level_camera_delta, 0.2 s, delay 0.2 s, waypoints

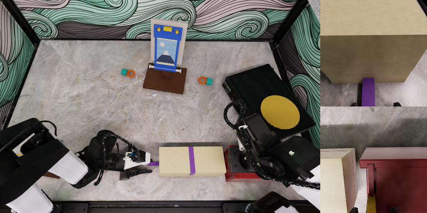R 239 607 141, 0 98 21, 100 1 0, 29. L -32 695 141, 89 45 -1, 0 -1 -100, 35. Camera 708, 1 88 47, 100 -1 0

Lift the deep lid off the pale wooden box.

R477463499502478501514 L470465526501499518501
